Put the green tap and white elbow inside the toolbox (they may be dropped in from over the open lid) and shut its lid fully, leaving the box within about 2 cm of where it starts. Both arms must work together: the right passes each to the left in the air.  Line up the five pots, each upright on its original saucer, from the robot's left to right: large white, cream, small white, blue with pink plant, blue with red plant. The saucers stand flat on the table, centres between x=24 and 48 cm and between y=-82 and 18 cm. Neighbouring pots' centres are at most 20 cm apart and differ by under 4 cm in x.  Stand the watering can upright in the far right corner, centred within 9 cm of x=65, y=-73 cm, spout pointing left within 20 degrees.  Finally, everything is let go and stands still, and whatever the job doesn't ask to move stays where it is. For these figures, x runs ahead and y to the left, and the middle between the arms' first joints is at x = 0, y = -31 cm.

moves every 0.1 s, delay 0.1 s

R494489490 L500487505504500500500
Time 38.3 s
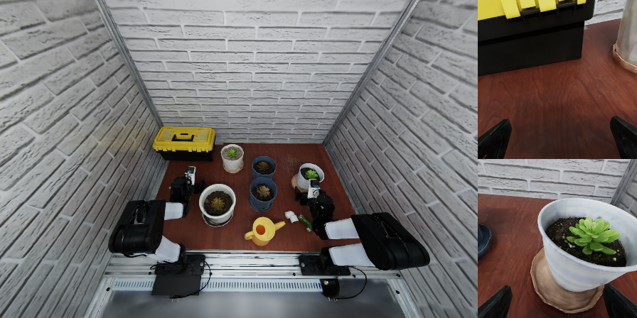C551 R592682347505533594600491498095 L440682364504542591599512489095

R488478481 L500474510508500500500
R475462467497495498465 L496458521506504509485
R469460457490491496465 L492444532504508517485
R464476456476482490481 L487446538495513528492
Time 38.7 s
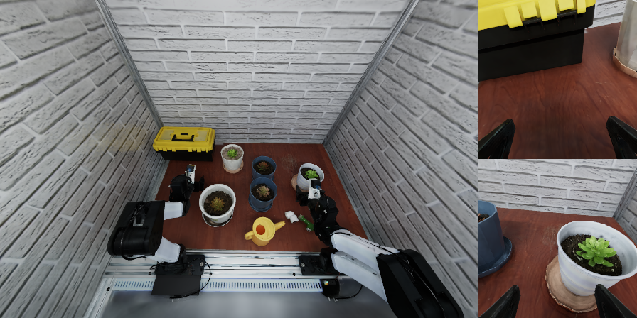C551 R583664341496523597599491506061 L439673369504538592598518488081

R461492460464474483500 L484463534485516535500
R457508460457467477500 L484486526476519540500
R452510456457461476500 L485500521472522542500
R448514453460457477500 L484509520470525542500
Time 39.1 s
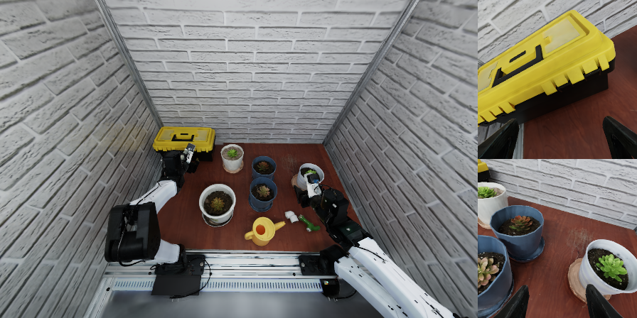C551 R567652332473553581589482541060 L432654386501548588579553470081

R446513451463455479500 L482508519471527542500
R444513449466454482500 L482502519473531540500
R444511448469454484500 L483497519474533538500
R444509448470454486500 L484497517474535535500
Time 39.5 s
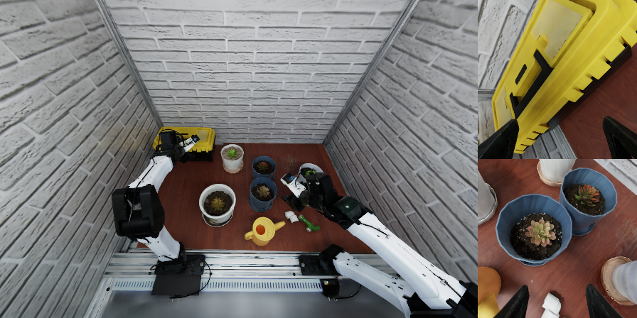C551 R550655323459579546562488577060 L426650396498563577548569445081

R444506449471454488500 L486499514474535532500
R445506450471455489500 L489505506475531526500
R446507448470455490500 L493509499477526520500
R449509448470457491500 L497515489481518512500
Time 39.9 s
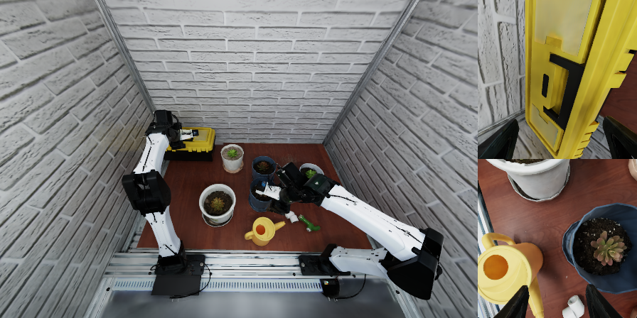C551 R530658312460591502521507597060 L421644406498574567508567426081

R452509449470458492500 L500517484485511506500
R464506454473465493500 L501517483488506502500
R474502459477471494500 L500512489492503501500
R491496468483482496500 L499508494495502500500
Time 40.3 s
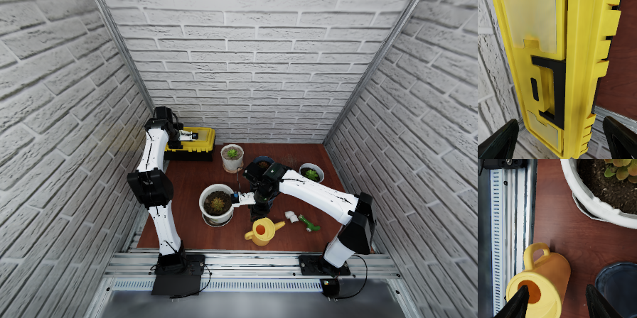C551 R512663303473591468486529595060 L421646403499581559498559419081

R502492476488489498500 L499506497497502500500
R508491482491495498500 L499505498
R507492487493497499500 L500503499
R504493489494498499500
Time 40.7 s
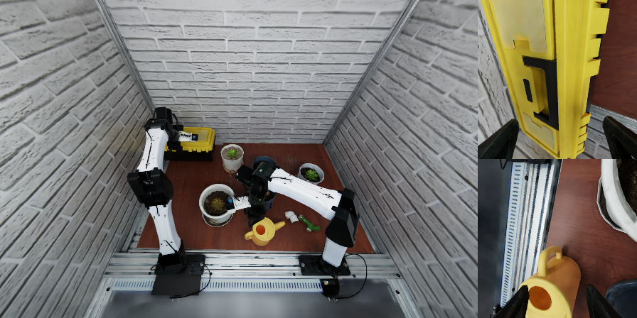C551 R512663299477589460480536591060 L421648402499582557497557418081

R503493490495498500500
R503494492496499500500
R502497494497499499500
R501499497
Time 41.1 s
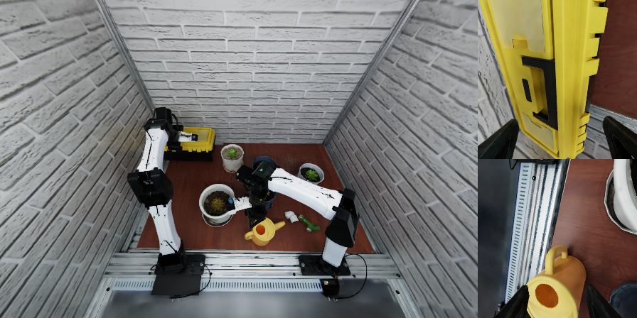C551 R512661297477587457479539590060 L421648402499582557497557418081

hold
hold
R500502500
R500502500
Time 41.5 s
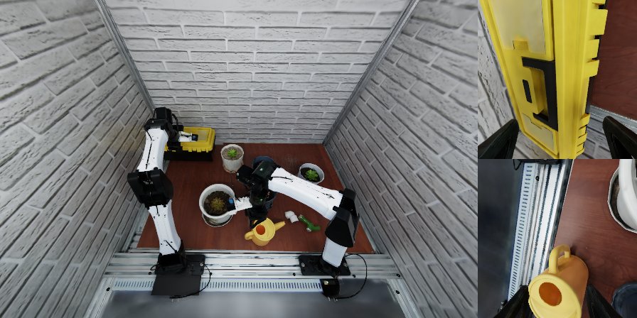C551 R513661297478587456478540589060 L421648402500582557497557418081

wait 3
R498513493498499497500 L497512504498500500500
R495524485495498494500 L495523506497500500500
R495533480494497491500 L495531511496500500500
R496537479493496490500 L495533514496500500500
R498534482494497491500 L497531516497500500500
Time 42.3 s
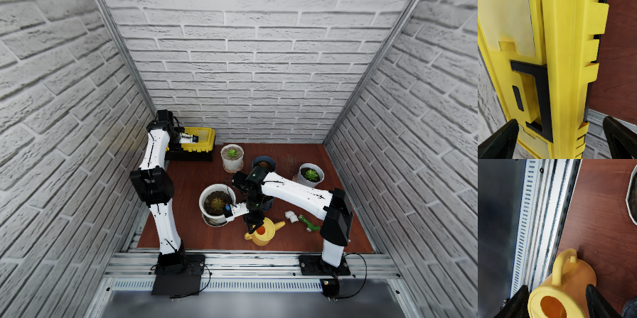C551 R511669291487586450477546585060 L420657404501585553497553415081

R499530484494497491500 L498525517498500500500
R500520489496499494500 L499511512
R500511494498501497500 L499500507
R501504498 L500495502
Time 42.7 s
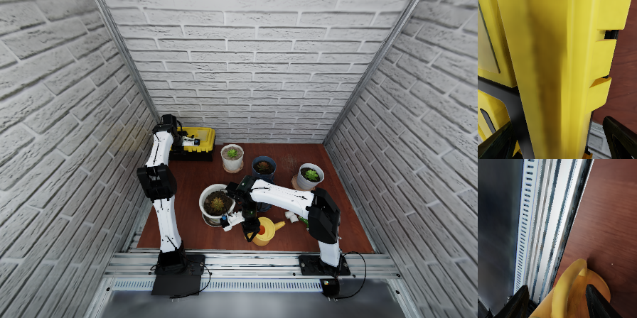C551 R511676287496584446477552582060 L420665408501586550497550414081

L500493502
L501495501
L501496501
hold
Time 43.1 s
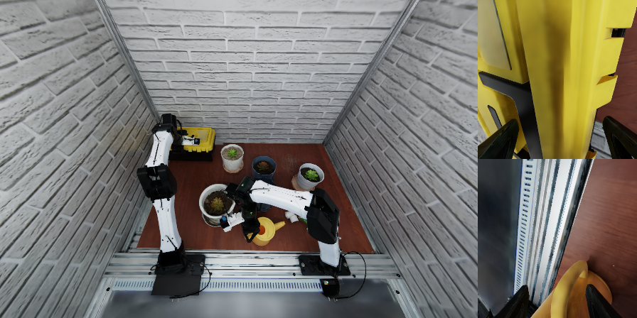C551 R511677287496584445478552582060 L420663409501586552497552415081

R501498501
R500497501
R500497501
R500497501 L500502499
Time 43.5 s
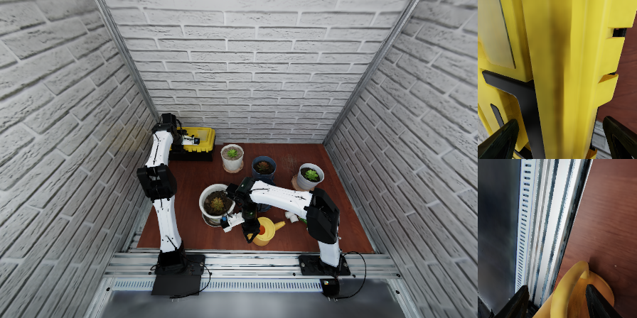C551 R511677287496584445479553582060 L420663409501586552497552415081

R501497501
R500497500
R500497500
hold
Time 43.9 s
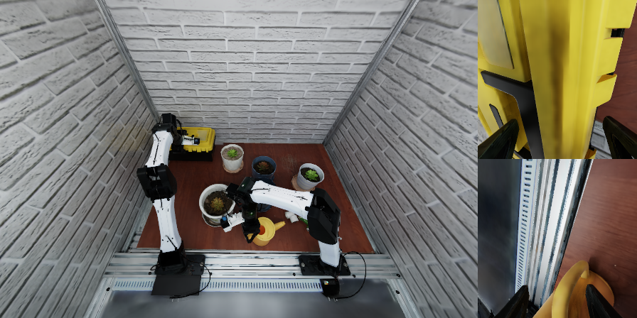C551 R511677287495584446478552583060 L420663409501586552497552414081

hold
hold
R500500500500500500460 L499501500500500500470
R500500500500500500460 L499500500500500500470
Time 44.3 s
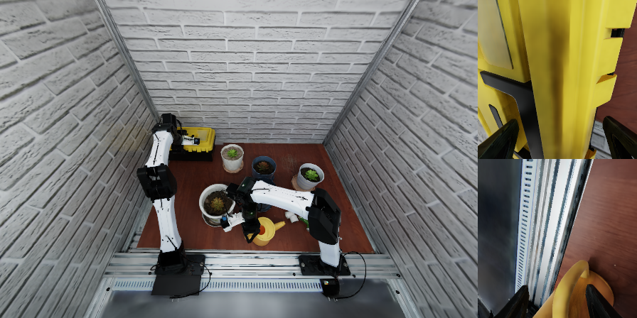C551 R511677287495584446478552583041 L420663409501586552497552414066

R500500500500500500460 L500501500500500500485
R500500500500500500479 L500501499500500500490
R500500500500500500484 L500501499500500500490
R500500500500500500484 L500501499500500500491
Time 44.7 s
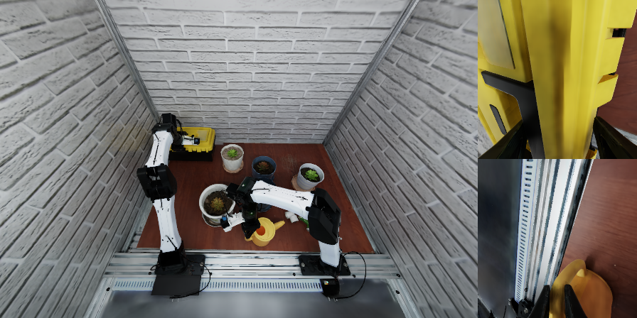C551 R511677287495584446478552583017 L420663409501586552497552415061

R500500500500500500484
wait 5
R500485500503500504490 L500499498506500500490
R500470500505501508490 L500497496513500500490
R500445500507509506490 L500494494521500500490
R500427500506518501490 L500491497528500500490
R501416501506529499490 L499489500532500499490
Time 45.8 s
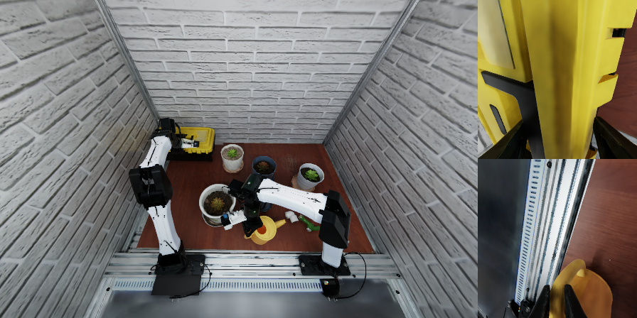C551 R509659288482587453482544588017 L419663403501575566497566425061

R505415502506536498490 L499487505536500499490
R521423510505545498490 L498485509538500499490
R531430522504551499490 L498485510540501499490
R545453540504553498490 L499488507539501499490
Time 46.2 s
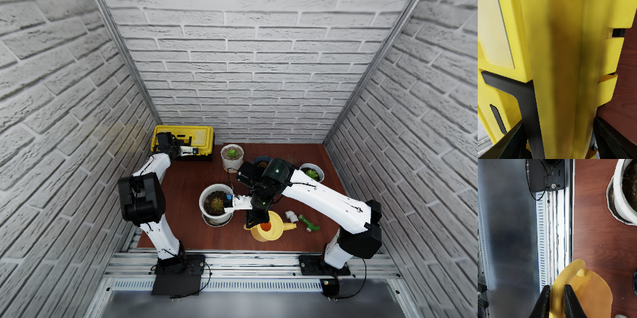C551 R513635289464587467512539591017 L419661402501553585498585447061

R554471557504553496490 L500492501537501499490
R559491565504548494490 L500496495535501499490
R560503566503543492490 L501498492534501499490
R560509566502539492490 L501500492532501499490
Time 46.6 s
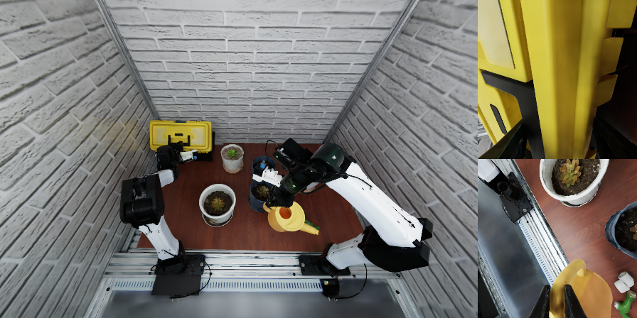C551 R532626306454589492557536573017 L419659401502518598499598482061

R560507566503536492490 L501501490530501499490
R561505565504534493490 L501503490524501499490
R561504564504533493490 L501504491520501500490
R561502566503533493490 L501504494512501500490
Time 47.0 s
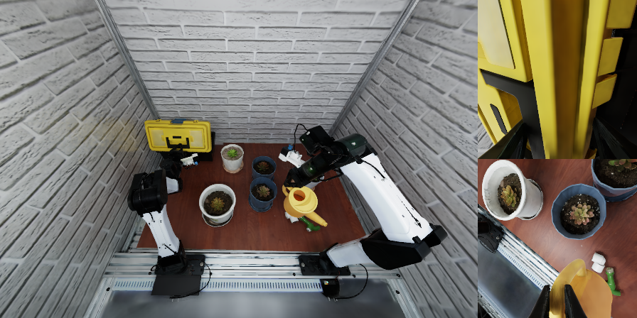C551 R553627325460591510583532545017 L419659399502489599500599511061

R561503569502533493490 L501503495506501500490
R562504570502533495490 L501503497
R564505568501534496490 L501503498
R565503568502534498490 L501504498500501500514
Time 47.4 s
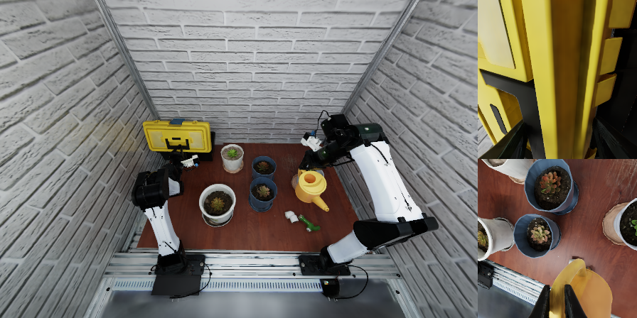C551 R575627347470592525595529508017 L419660399502484599500599516062

R565502569503535499490 L501504498500501500511
R565503568504535501490 L501503498500500500507
R566504567505536502490 L499498499
R567504568508537503490 L499498499
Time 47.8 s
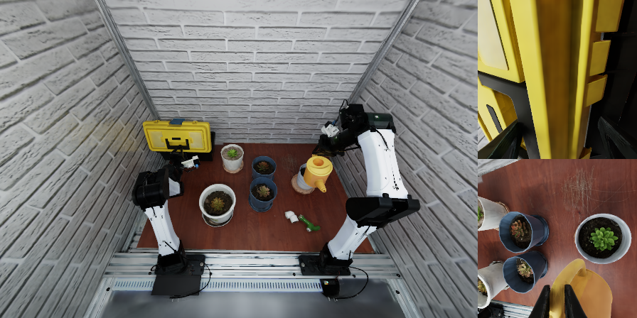C551 R592627364477590536593532479017 L420661398503485599500599515071

R568504569512539503490 L499498500
R569503571516539503490 L499498500
R570500574521538503490
R573499579525539503490
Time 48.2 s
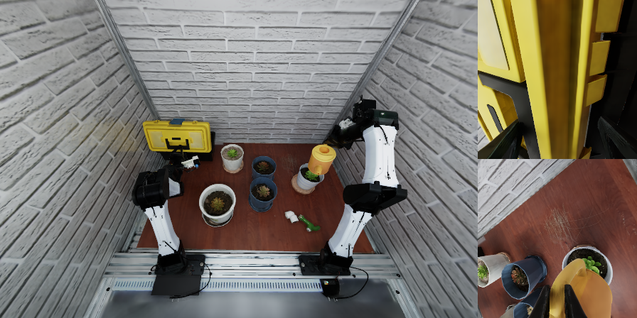C551 R611629381488586550577540451017 L420661398503485599500599515071

R575500581526541504490
R571517577522545508490
R566534572517547512490
R551555553508548515490
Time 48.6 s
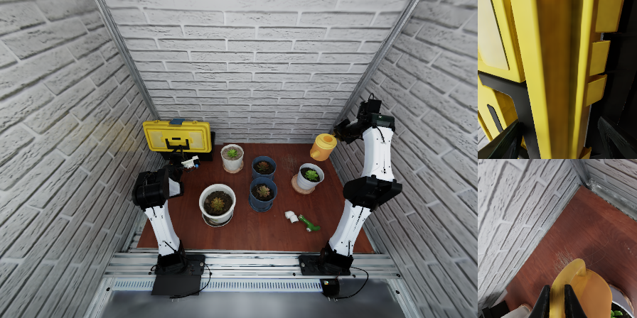C551 R630637401506577564544556430017 L420661398503485599500599515071

R538568538501547516490
R527570524497544514490
R521568518495540511490
R515559516497531506490
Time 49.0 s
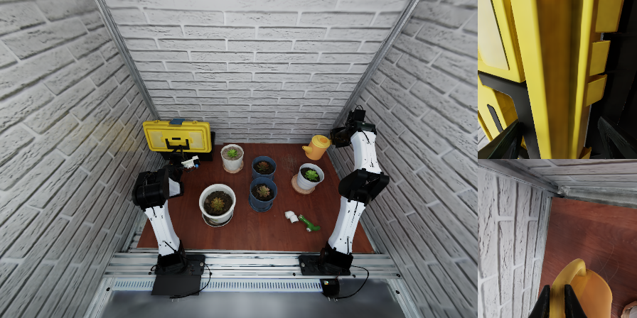C551 R636656405515583554508554416017 L420661398503485599500599515071

R511549515499524502490
R511536514502517498490
R513529517505512496490
R513527518505508495490
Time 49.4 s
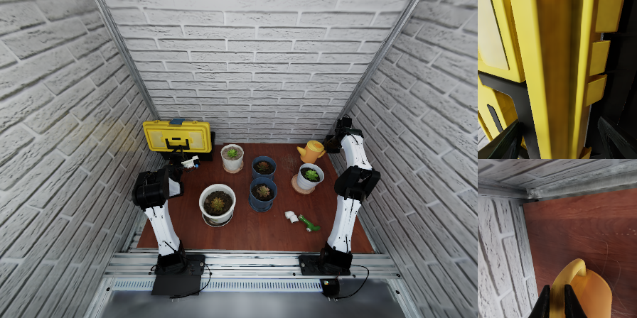C551 R636671405518587546490548413017 L420661398503485599500599515071

R512523519506506494490
R511513519507504494490
R510509516505503494490
R509504514505503494490
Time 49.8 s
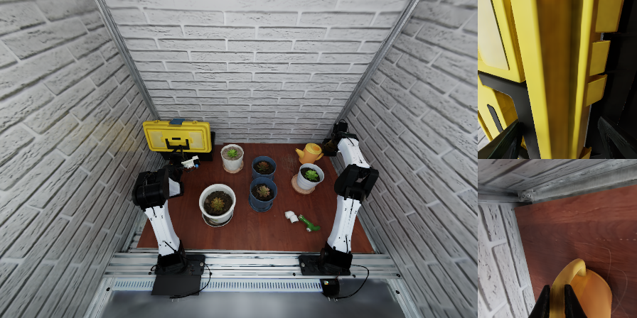C551 R637676407519587546488549414017 L420661398503485599500599515071

R509502514504503494490
R508503513504503494490
R508503511503503494490
R507503510503502495532
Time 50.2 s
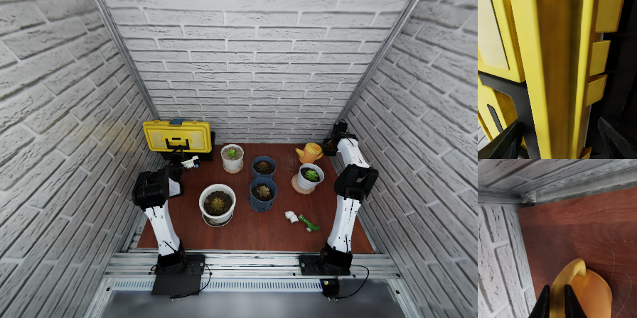C551 R638675408522585548488551415017 L420661398503485599500599515071

R505504507502502497532
R504502504501501498525
R502501502
hold
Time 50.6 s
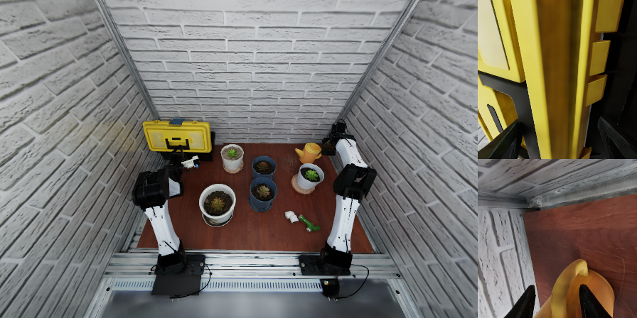C551 R639676411525583550489553416047 L420661398503485599500599515071

hold
R499502498
R499502498
R499502498
R499502498
R499502498
R499502498
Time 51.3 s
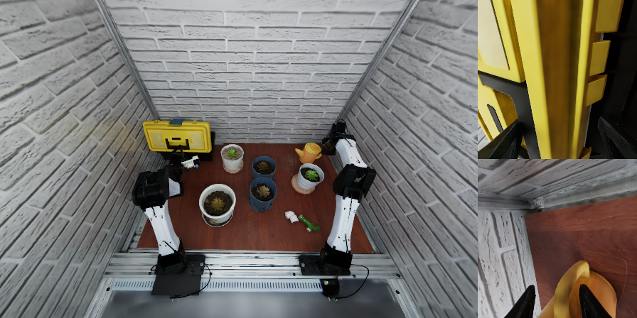C551 R639676411525583549489553416047 L420661398503485599500599515071

R499501498
hold
hold
hold
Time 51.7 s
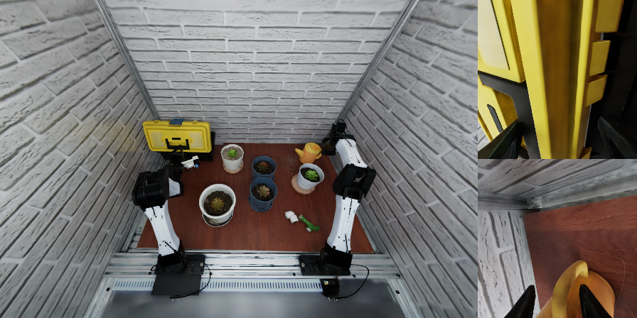C551 R639676410525584549489553416047 L420661398503485599500599515071

hold
R498491497501500500500 L499501486498499499500
R496482493502500500500 L499504471495499499500
R494474489502499499500 L516498457493508491509
R492463487504498498500 L531490453492517484509
R488452480504491495500 L550479459493528476505
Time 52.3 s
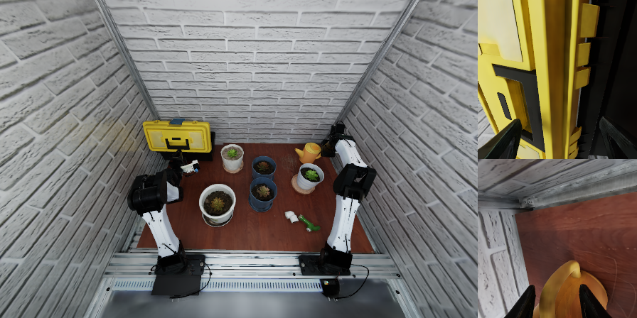C551 R638678407524586546488549414047 L423661387505491599506599509079

R484448472502484493500 L563477465493535470500
R477455459497473490500 L570481468489539466500
R471463451492464487500 L575487467484542465500
R466473443488457485500 L577488465478543465500
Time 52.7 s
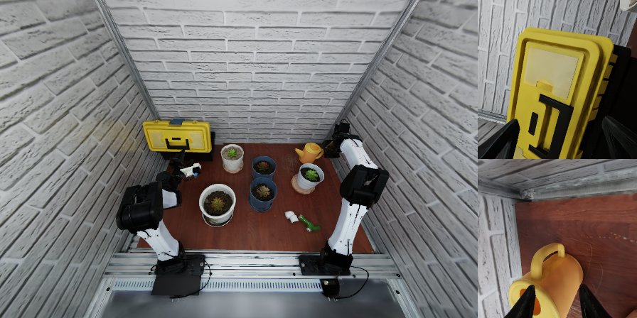C551 R632668394521587545508544411047 L440650376534488593534594499079

R463478441487453485500 L576486464474542466500
R463482437486451485500 L573487463468541469500
R464485435485450486500 L572490463464540471500
R463488434486450487500 L570491464460539474500
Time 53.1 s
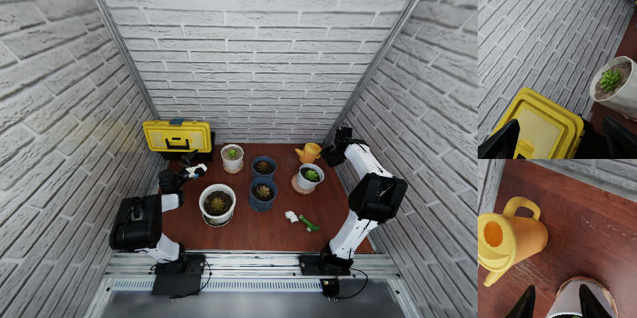C551 R622665375514591538552526419047 L463641366565490575552578465079

R463491433486449488500 L569488466458537477500
R463494431486448489500 L567486466456536480500
R463495431486448490500 L565485465454535483500
R464499431487448491500 L561487466453533486500
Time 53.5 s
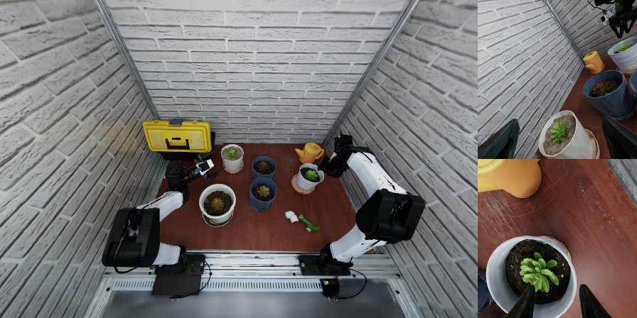C551 R611663355508595529587508451047 L484633355587496548544549425079

R464504431487448492500 L557488466454532489500
R465513432487448494500 L546491471460527492500
R467519434487448495500 L536493475466522494500
R468527436487448497500 L521500485475515496500
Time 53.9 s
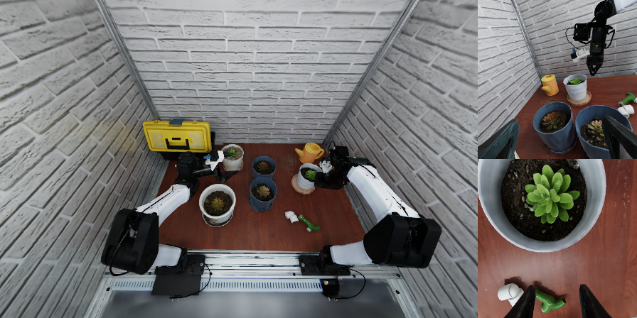C551 R600667335504598518600496499047 L501627346597499523523516404079

R468531437488448498500 L511505493483509498500
R470531442489450499500 L505507498489505500500
R471529446490453500500 L504504500493504500500
R477523457492461500500 L503503500495503500500
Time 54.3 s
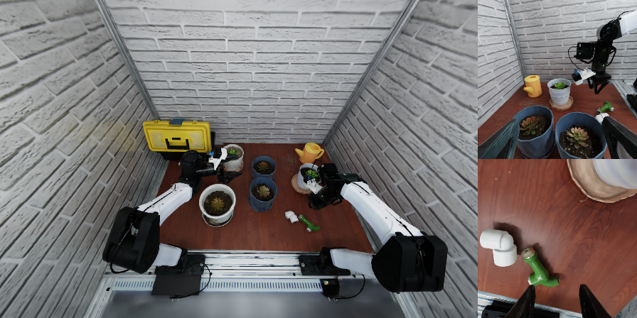C551 R591677316501600504588497548047 L503628344598500518518504402079

R481519464494468501500 L503502500496503500500
R489510478497480502500 L503503500497502500500
R494504488499489502500 L502502499
R497500495501496502500
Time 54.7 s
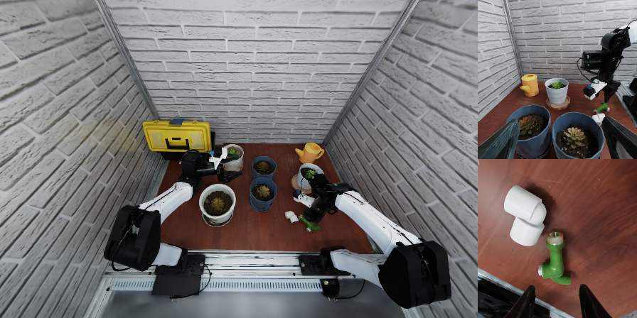C551 R587682309502600499573499569047 L503628344599500516516501401079

R497500495501498502500
R497500495
R497500494
R498501495
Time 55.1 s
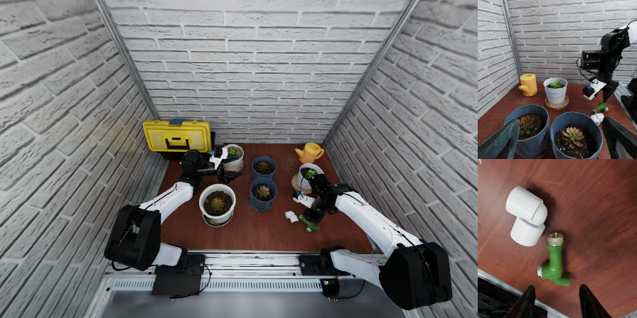C551 R587682309501600500572499570047 L503628344599500515515500401079

R498501496
R498501498
hold
hold
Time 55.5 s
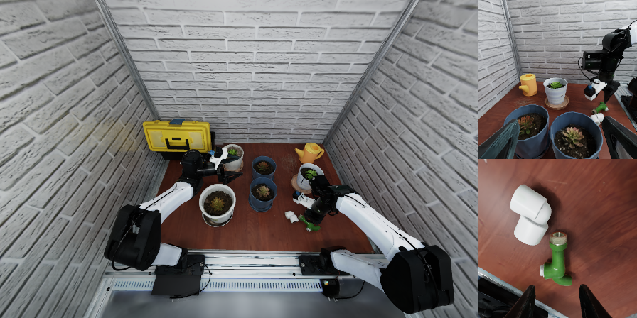C551 R586682308500600500571500570047 L503628344599500515515500401079

hold
hold
hold
R501508501509499501500
R501516502518498502500
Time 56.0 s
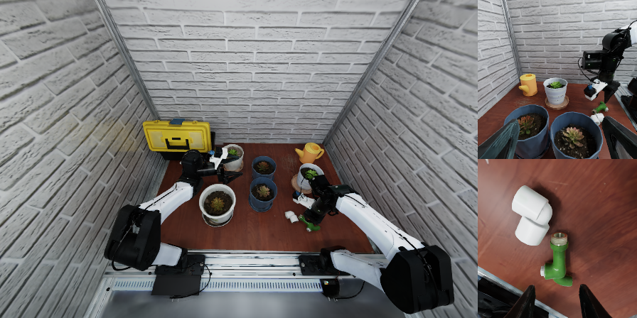C551 R586683308500600501571499570047 L503628344599500515515500401079

R502524505524498503500
R501525513527498503500
R500527519511498501500
R499527519495499499500
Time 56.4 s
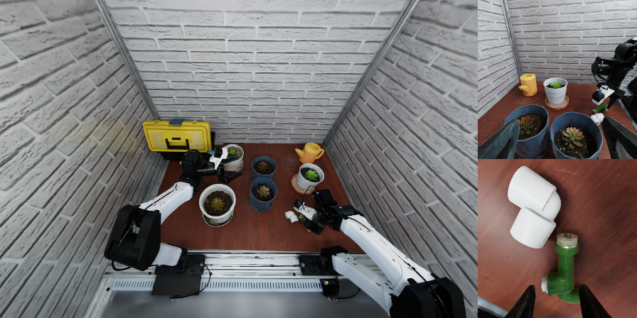C551 R587692303497598519569488571047 L503628344599500515515500401079

R499524519486500498500
R500521516484500498500
R499507517494500499500
R500500516
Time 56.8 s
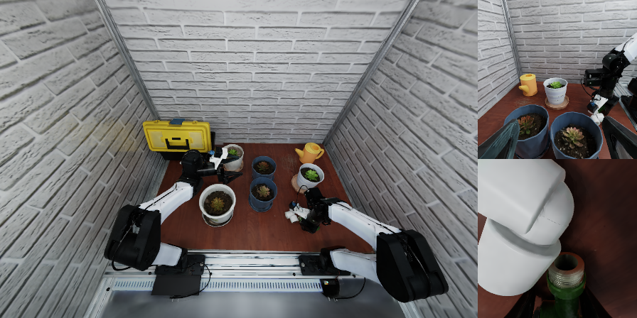C551 R587701305500600497568502573047 L503628344599500515515500401079

R500499511
R501498507
R501498507
R501498507
R501498507
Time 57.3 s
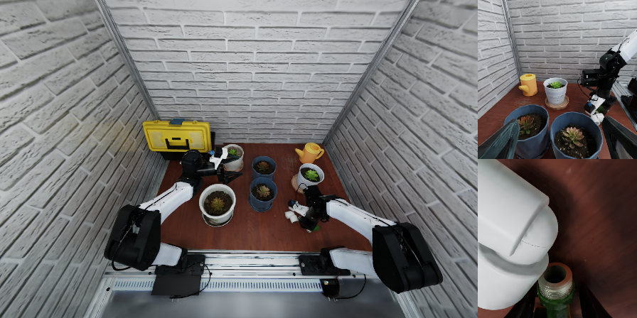C551 R587701307500600499568501573047 L503628344599500515515500401079

R501499506
R500499503
hold
hold
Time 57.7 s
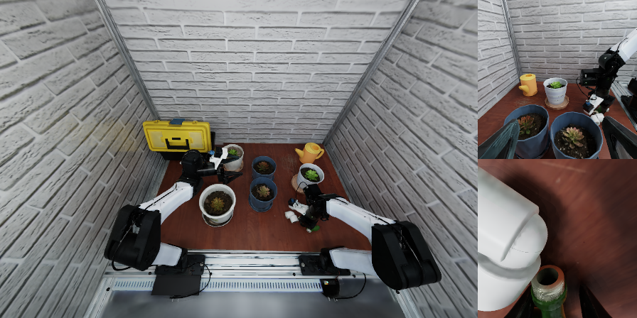C551 R587701308500600500569500573047 L503628344599500515515500401079

R500500500500500500460
R500500500500500500460
R500500500500500500473
R500501499500501500482
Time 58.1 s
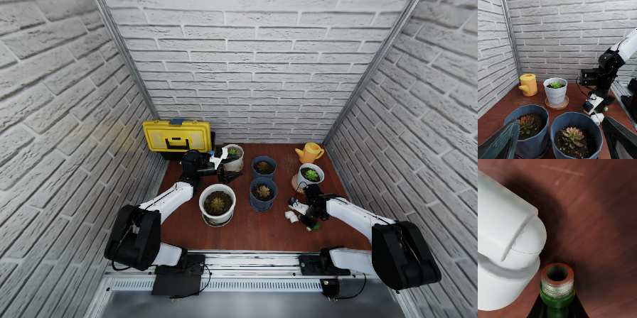C551 R587701308500600500568500573019 L503628344599500515515500401079

R500501499500500500482
R501501499500501500482
R501501498
hold
R500501498
hold
R500501498
R500501498
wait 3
R503494500505501501490
R505487502510502501490
R507481505514504501490
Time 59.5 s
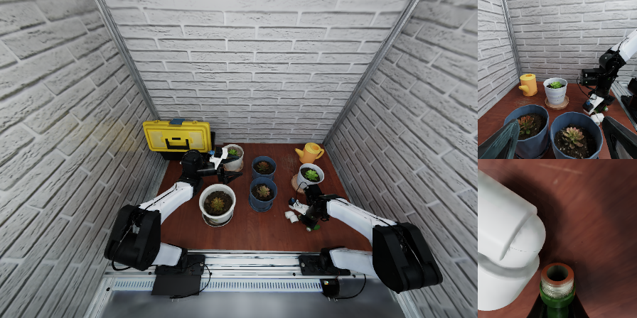C551 R588700308499600504570498571019 L503628344599500515515500401079

R506478508516503501490
R506479507515503502490
R505480506513503502490
R495476509512502506490
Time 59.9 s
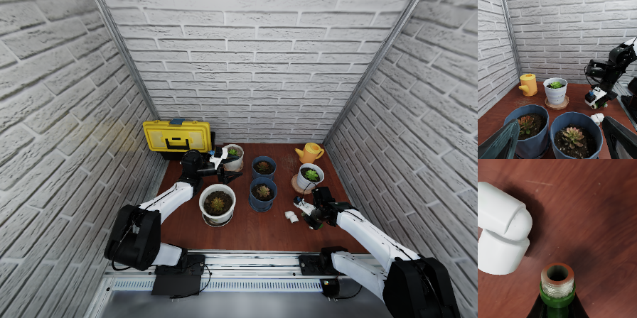C551 R590693310498598522574486566019 L503628344599500515515500401079

R485472514512499511490
R466462523510496520490
R451451533510494527490
R438440541512491533490
